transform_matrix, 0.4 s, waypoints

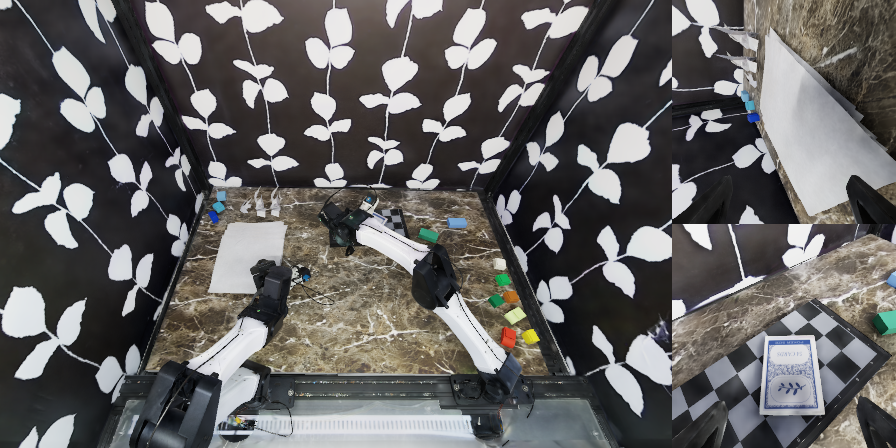R 488 -17 102, 70 -47 -54, -57 -82 -2, 93. L 295 299 102, 81 31 -50, -45 -20 -87, 83. Camera -134 115 885, 62 -2 -79, -2 -100 2
right matrix: 0.431 -0.573 0.697 0.488 -0.324 -0.819 -0.473 -0.017 0.842 -0.022 -0.538 0.102; gripper: 0.093
left matrix: 0.368 -0.455 0.811 0.295 -0.930 -0.199 0.311 0.299 0.020 -0.868 -0.496 0.102; gripper: 0.083

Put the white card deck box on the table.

right matrix: 0.417 -0.589 0.692 0.484 -0.286 -0.808 -0.515 -0.024 0.862 0.017 -0.506 0.104
left matrix: 0.329 -0.510 0.795 0.277 -0.921 0.014 0.390 0.305 -0.210 -0.860 -0.465 0.102; gripper: 0.081
